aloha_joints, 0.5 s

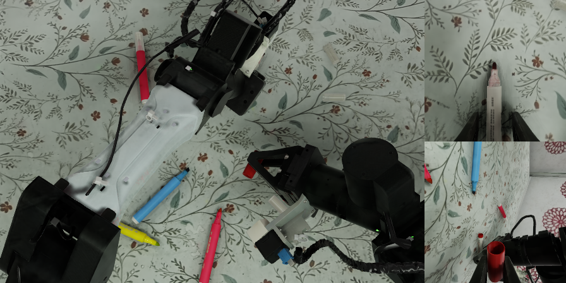R joints 25 73 24 15 -22 -102, 280 -99 116, 55 68 -49, 31 38 87, 15. L joints -41 147 121 -33 4 6, 451 -114 17, 35 -40 -85, -76 -66 0, 36. Camera 154 -6 750, 26 -5 -97, -17 -99 0
[-0.720, 2.574, 2.118, -0.569, 0.071, 0.097, 0.38, 0.442, 1.267, 0.421, 0.262, -0.392, -1.786, 0.16]

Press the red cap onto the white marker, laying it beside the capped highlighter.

[-0.710, 2.531, 2.119, -0.623, 0.101, 0.084, 0.00, 0.442, 1.267, 0.421, 0.262, -0.392, -1.786, 0.00]
